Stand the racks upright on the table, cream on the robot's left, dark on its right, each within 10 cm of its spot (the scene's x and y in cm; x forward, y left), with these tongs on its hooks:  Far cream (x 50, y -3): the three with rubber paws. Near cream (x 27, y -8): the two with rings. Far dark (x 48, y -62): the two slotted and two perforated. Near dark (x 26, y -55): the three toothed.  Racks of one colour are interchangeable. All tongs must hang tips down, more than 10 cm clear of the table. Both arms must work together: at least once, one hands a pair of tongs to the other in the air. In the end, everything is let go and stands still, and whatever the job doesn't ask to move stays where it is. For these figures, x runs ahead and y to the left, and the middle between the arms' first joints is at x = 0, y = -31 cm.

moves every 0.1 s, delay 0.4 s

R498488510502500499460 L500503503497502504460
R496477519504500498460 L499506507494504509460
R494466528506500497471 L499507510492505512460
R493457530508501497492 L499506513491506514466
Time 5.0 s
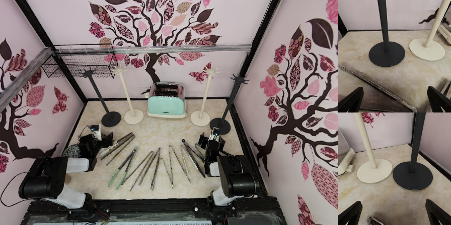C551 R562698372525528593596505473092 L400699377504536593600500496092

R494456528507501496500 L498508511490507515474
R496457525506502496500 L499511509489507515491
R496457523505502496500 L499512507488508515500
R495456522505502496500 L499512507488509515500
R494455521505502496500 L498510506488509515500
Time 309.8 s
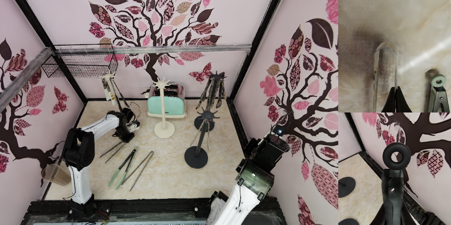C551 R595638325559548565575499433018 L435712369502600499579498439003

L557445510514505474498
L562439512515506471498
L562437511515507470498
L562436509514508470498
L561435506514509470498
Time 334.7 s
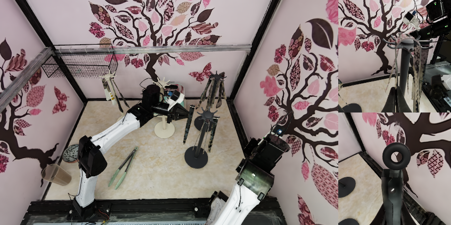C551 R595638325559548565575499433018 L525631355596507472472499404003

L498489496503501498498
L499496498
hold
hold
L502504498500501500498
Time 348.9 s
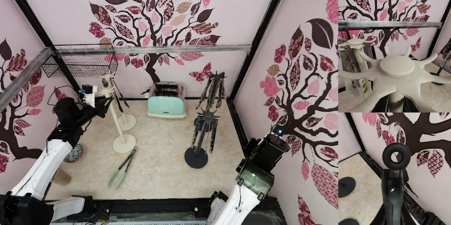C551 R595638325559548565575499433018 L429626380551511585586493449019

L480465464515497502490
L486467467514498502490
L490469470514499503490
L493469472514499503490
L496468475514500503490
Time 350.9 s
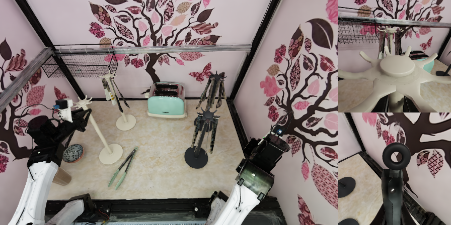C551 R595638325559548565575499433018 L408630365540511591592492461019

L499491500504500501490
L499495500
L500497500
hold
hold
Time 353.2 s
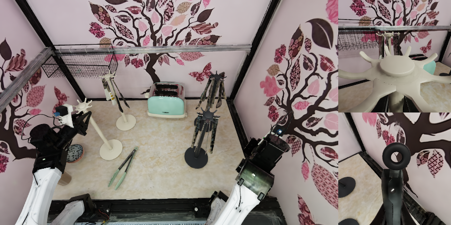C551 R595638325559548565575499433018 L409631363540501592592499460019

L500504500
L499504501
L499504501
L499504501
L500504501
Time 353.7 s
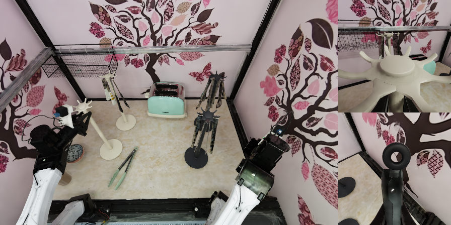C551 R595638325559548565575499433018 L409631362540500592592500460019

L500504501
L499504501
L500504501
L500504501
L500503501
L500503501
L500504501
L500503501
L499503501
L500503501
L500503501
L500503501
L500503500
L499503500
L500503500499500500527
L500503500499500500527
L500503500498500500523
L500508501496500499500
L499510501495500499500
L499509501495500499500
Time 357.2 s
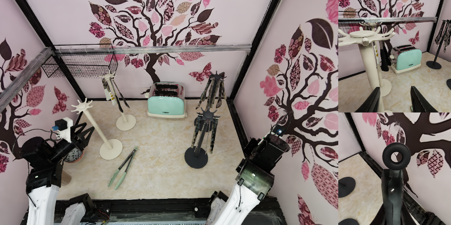C551 R595638325559548565575499433018 L413636347549508587587501451045

L515529499485504506500
L513531500482503506500
L513535502479503507500
L513538502477502507500
L510538502477500508500
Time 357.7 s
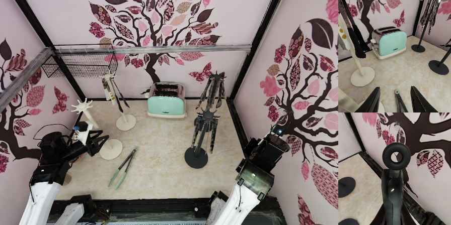C551 R595638325559548565575499433018 L427650344563530572577494436045

L508537501476498509500
L507533501477497510500
L505532502477496510500
L504532501477495511500
L504532501477494512500
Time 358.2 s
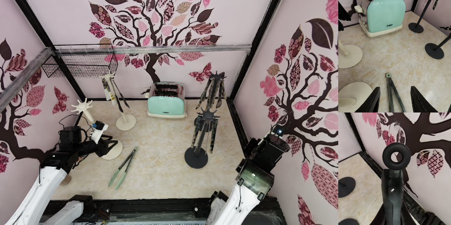C551 R595638325559548565575499433018 L433666345562555556574481436045

L504530501478493514500
L503530501479493515500
L502530501480493517500
L500530501480493518500
L500530501481493520500
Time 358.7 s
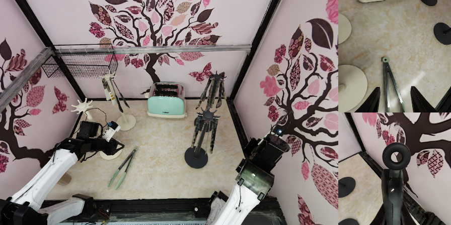C551 R595638325559548565575499433018 L437679346552578536578474444045

L500530501482493521500
L499530499484493523500
L498528498485494522500
L496520497489495518500
L494517497492495513500
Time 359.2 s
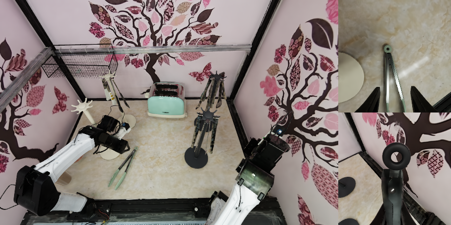C551 R595638325559548565575499433018 L440692347531593517586480452045

L493514496495496510500
L494514497496496508500
L496514497496497507500
L497513497496497506500
L498512497496498506500
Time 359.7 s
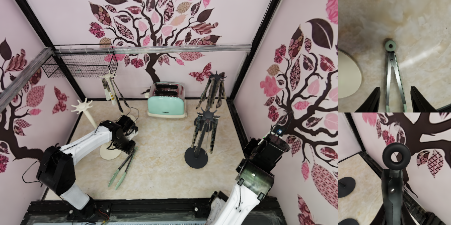C551 R595638325559548565575499433018 L443701348511599504589492456045

L498512498496498505500
L498512499497498505500
L499509500498498504500
L499506500498498503500
L499504500498498502500
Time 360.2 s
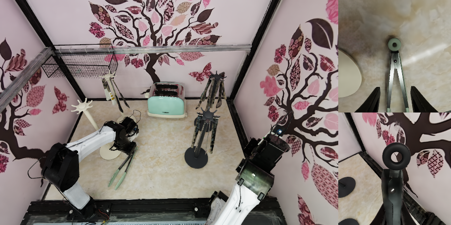C551 R595638325559548565575499433018 L442705347505600501590496457045

L498503499498498502500
L498502499499498502500
L499502499499498502500
L499502499499498502500
hold
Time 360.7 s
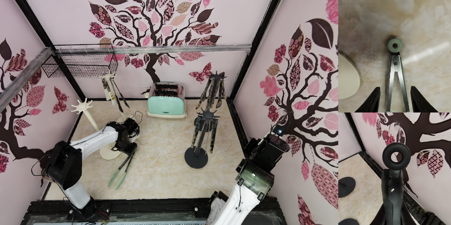C551 R595638325559548565575499433018 L442708347502600500590498457045

hold
L498499498
L499499498
hold
hold
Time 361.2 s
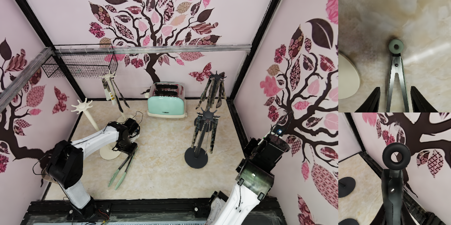C551 R595638325559548565575499433018 L442708348501600500591499459045

hold
hold
hold
L501508494500497499500
L501516488500495499500
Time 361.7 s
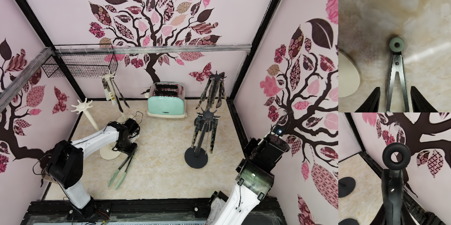C551 R595638325559548565575499433018 L441708347500600499591499459045

L500525489500495500500
L500530492500497499500
L502525501502498498500
L502523503502499498500
L501520501
L500517500
L500512499
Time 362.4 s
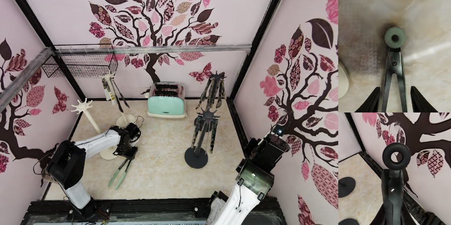C551 R595638325559548565575499433018 L441714344500600498593500462045

L499508498
L499507497
L498506496
L498506496
L498506496
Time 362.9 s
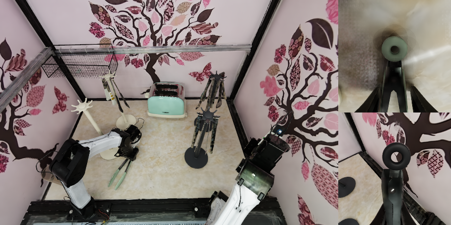C551 R595638325559548565575499433018 L442719345501600500593499463045

L498505496499499500460
L499505496499499500460
L498505496499499500475
L498505496499500501477
L498505496498500501477
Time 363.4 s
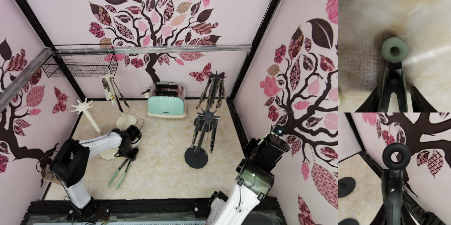C551 R595638325559548565575499433018 L442719345501600500593499463035

L498505495498500501477
L498505495
L498505496
L498488496
L498472496
L497455497500500499490
L498439499502500498490
L496424502509502493490
L491418501514503490490
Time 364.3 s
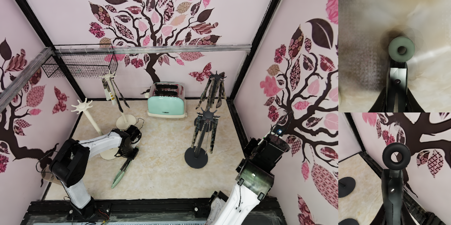C551 R595638325559548565575499433018 L442719345501600500593499463024

L485418497517504488490
L483419496519505487490
L484422495521506488490
L485424494523507488490
L486426493524507489490
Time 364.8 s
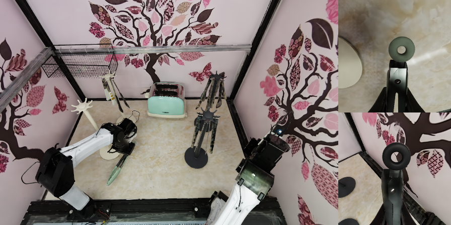C551 R595638325559548565575499433018 L441702345504600506593498463024

L487426492526506490490
L486427492527504491490
L485428491528503491490
L482431491528500492490
L480432491528498493490
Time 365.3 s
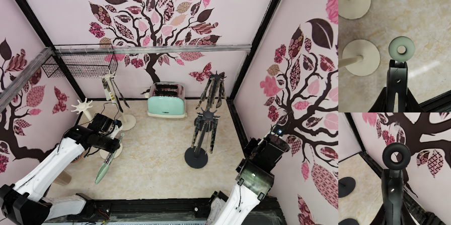C551 R595638325559548565575499433018 L432673342519593532591495460024

L478435492528495494490
L476436493528493494490
L474439494527490495490
L473439497527488495490
L471442500526485496490
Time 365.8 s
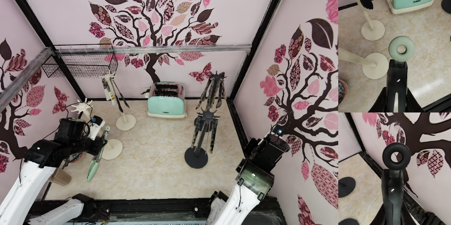C551 R595638325559548565575499433018 L424652337526577558592498462024

L468445503525482496490
L475453508522485497490
L483461512518490498490
L491466513516494499490
L493469513514495499490
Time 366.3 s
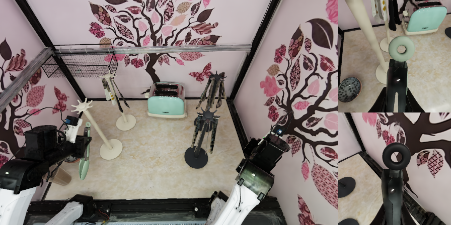C551 R595638325559548565575499433018 L413638333518561577597500478024

L493471513513496499490
L493472513513496499490
L493472513513496500490
L496472509513497500490
L497474507512498500490
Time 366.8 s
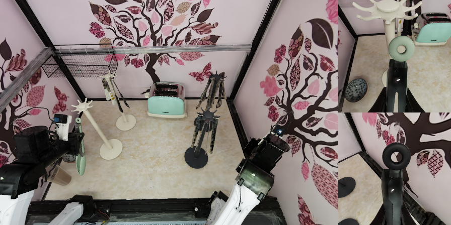C551 R595638325559548565575499433018 L408634336510555583599499489024

L497475505512499500490
L498476504511499500490
L498476504511499500490
L498477504510499500490
L499478503510500500490
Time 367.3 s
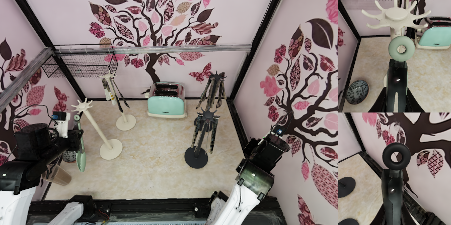C551 R595638325559548565575499433018 L406633338507553584600499492024

L499481501508500500490
L499486500506500500490
L500491500503500501490
L500495500
hold
